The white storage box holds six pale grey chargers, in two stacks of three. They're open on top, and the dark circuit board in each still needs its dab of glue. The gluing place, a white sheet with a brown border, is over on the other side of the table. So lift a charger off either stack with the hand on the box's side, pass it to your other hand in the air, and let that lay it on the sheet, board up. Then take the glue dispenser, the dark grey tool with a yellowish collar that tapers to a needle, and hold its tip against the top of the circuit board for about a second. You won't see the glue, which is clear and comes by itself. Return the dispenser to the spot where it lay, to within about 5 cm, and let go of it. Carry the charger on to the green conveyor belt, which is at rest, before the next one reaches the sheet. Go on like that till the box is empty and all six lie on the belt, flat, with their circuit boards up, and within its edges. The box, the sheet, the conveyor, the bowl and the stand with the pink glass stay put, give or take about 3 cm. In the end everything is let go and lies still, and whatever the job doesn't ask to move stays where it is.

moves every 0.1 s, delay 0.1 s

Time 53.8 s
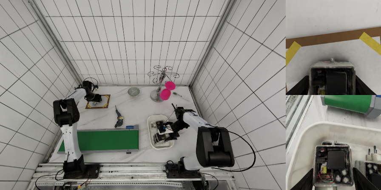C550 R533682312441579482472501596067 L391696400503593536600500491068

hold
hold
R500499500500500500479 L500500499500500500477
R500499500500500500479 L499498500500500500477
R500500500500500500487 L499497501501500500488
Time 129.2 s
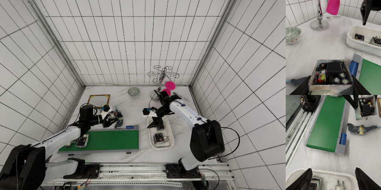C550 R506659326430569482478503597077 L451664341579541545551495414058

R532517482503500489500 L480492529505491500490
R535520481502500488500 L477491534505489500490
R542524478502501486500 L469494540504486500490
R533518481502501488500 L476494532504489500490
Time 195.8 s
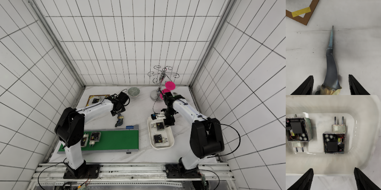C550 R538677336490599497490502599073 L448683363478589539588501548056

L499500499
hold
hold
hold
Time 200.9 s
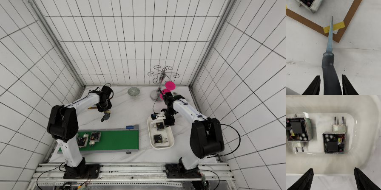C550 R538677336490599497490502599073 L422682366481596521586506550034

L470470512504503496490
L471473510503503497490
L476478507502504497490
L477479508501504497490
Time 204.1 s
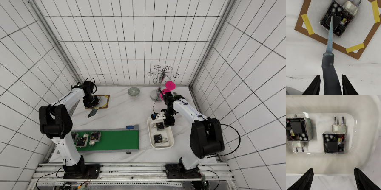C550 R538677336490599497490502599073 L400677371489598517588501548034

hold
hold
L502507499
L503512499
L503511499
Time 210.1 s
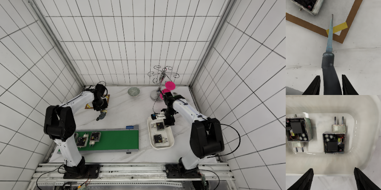C550 R538677336490599497490502599073 L419682366489598518590503543034

L535485504515496504490
L536484505516496504490
L537482507517496504490
L536484507517496503490
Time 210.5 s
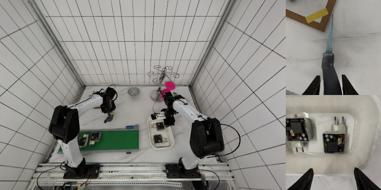C550 R538677336490599497490502599073 L433684364485596523591504542034

L531496507515495503490
L525508506513495503490
L517514506511495503490
L508522506509495503490
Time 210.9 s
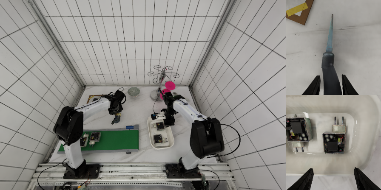C550 R538677336490599497490502599073 L445686363483593532591502542034

L502524507508496502490
L499518509508496501490
L499513511508497501490
L499506512508497501490
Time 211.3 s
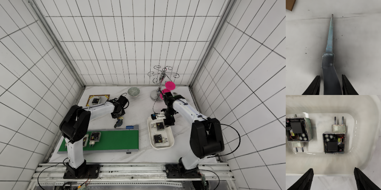C550 R538677336490599497490502599073 L447696361481593532590503543034

L499502511508498501490
L499500509506498501490
L498499506505499501490
L497499505504499501490
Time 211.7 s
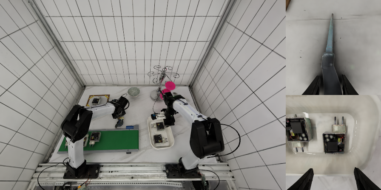C550 R538677336490599497490502599073 L447698363481592535590501544034

L497499504504499501490
L497499504503499501490
L498499503503499501490
L498499503503499501521
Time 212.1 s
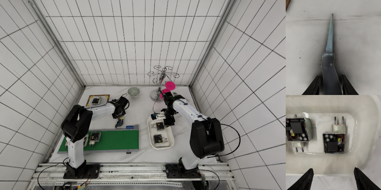C550 R538677336490599497490502599073 L447698363481591536590501544034

L498499503503499501521
L497499502502499501516
L497499498
L499499497
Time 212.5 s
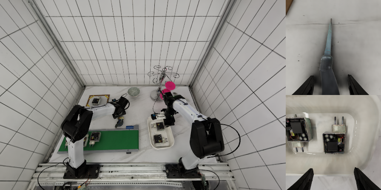C550 R538677336490599497490502599073 L447698365481590539589500545054

L499500497
L499499497
L499499498
L500488498
L500477498
L498456500
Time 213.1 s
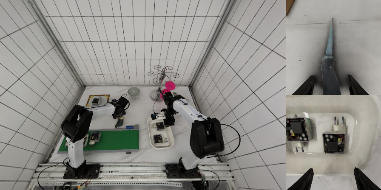C550 R538677336490599497490502599073 L446698364479590538589501545054

L498436506502501498500
L487439515503505497505
L473455519502509497505
L462477519499512499500
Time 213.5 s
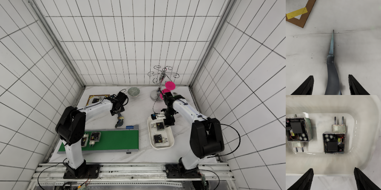C550 R538677336490599497490502599073 L444684366480590539590501544057

L461492518497515500505
L466496519498518499505
L469496521499519498500
L482494518501516497500
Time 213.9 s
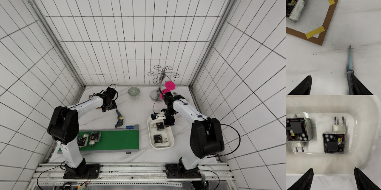C550 R538677336490599497490502599073 L429683370482592535593504537062

L482494520502516497505
L481494523502517497505
L474495527502518497500
L479495525503514497500
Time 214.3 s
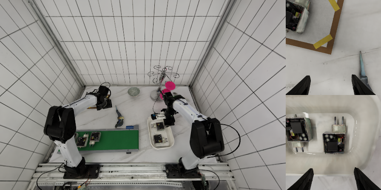C550 R538677336490599497490502599073 L419683373487593534596504527067

L479497526503515497505
L479500526502517497505
L474501530502519497500
L479499526503514498500
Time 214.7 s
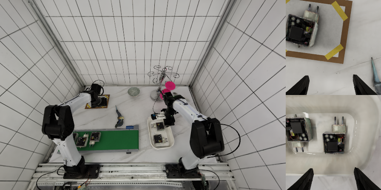C550 R538677336490599497490502599073 L410683378492593535599503517071

L478499523502514498500
L482499522502515498500
L482499523502515497500
L483500519502513498500
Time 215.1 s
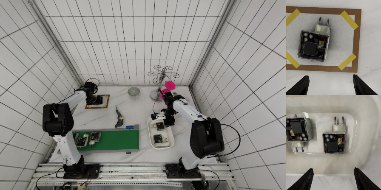C550 R538677336490599497490502599073 L400684384495594535600503508071

L486500516501511498506
L491500515501511498506
L494499515502510497500
L494500513502509497500
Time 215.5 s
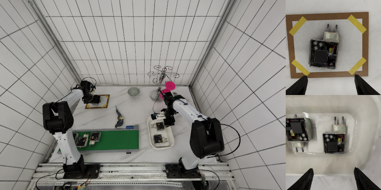C550 R538677336490599497490502599073 L394685387497594534600503501076

L495500511502507497500
L495499512503507497500
L496499513503506497500
L495498514503506498500
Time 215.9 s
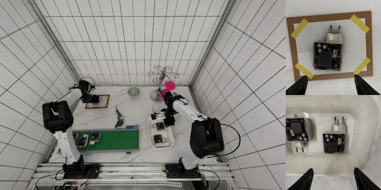C550 R538677336490599497490502599073 L392685387499594533600502497076

L495499513503506498500
L498499511503505498500
L500499509503504497500
L501498510503504497500
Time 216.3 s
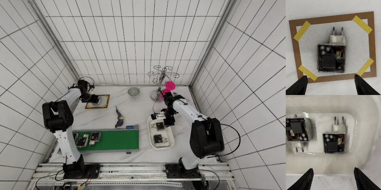C550 R538677336490599497490502599073 L390685388499594533600503494076

L502498510503503497500
L501498510503503497500
L501499510503503497500
L501499509503503498500
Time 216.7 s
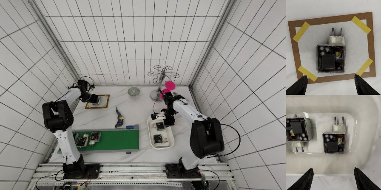C550 R538677336490599497490502599073 L390685389501594533600501493076

L501499506502502499500
L501498504
L500498504
L500499503
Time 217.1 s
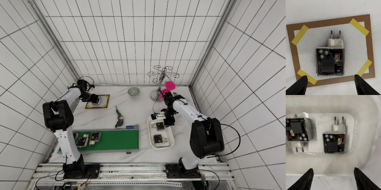C550 R538677336490599497490502599073 L390685390503594534600500491076

hold
hold
hold
hold
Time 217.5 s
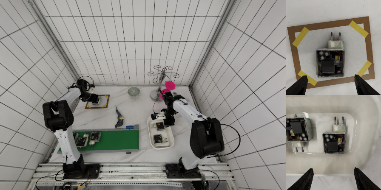C550 R538677336490599497490502599073 L390685391503594535600500491076

R494506500 L501508504
R488513500500499500500 L502516508
R485526500 L502523510
R482537500 L503525510
R487538501 L502520509
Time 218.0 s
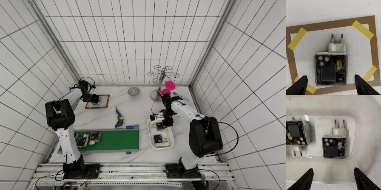C550 R536681335491599496489503599073 L390690393503594534600500491076

R491533505 L502514510
R494524507504500501500 L502508509
R495519507504500501500 L502506508
R495515505503500501500 L503503505
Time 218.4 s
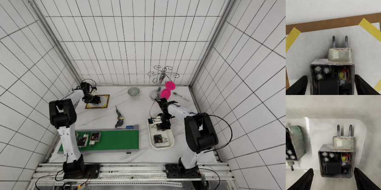C550 R534691334491599495489504599073 L390696395503594534600500491076

R496513504 L503501503
R496509502 L503500502501499500496
R496505501 L503499501
R497504501 L503500501
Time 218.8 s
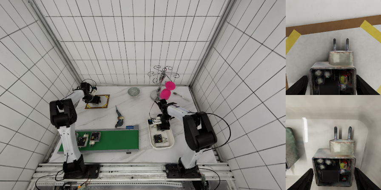C550 R534694335490599496490503599073 L390697396503593535600500491074

R497503500 L503500499
R497503500 L503501499
R497503500 L503501498
R498503500500500500494 L502501498499499500494
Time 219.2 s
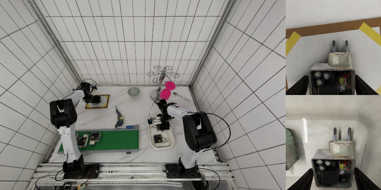C550 R533695335490599497490502599073 L390696396503593536600500491073

R499502499500500500494 L500501498499500500494
L499501498
L499501498
L499501498
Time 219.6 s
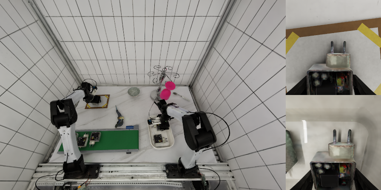C550 R533696335490599497490502599067 L391696396503593536600500492068

L499501498
L499501498499500501478
L499501498499500501478
L500501498499500500488
